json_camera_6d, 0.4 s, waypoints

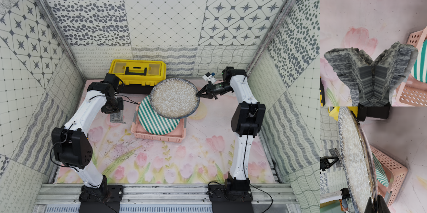R 209 -64 954, -86 25 45, 51 39 76, 8. L -229 21 906, -3 35 93, 99 -13 9, 10. Camera 933, -1 -56 -83
{"right": {"position": [0.209, -0.064, 0.954], "rotation": [-0.016, -0.887, 0.462, 0.514, 0.389, 0.765], "gripper": 0.008}, "left": {"position": [-0.229, 0.021, 0.906], "rotation": [-0.153, -0.926, 0.345, 0.988, -0.131, 0.086], "gripper": 0.010}}

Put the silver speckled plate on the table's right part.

{"right": {"position": [0.271, -0.093, 0.932], "rotation": [0.256, -0.895, 0.365, 0.441, 0.444, 0.780], "gripper": 0.000}, "left": {"position": [-0.228, 0.024, 0.904], "rotation": [-0.139, -0.922, 0.361, 0.990, -0.120, 0.076], "gripper": 0.000}}
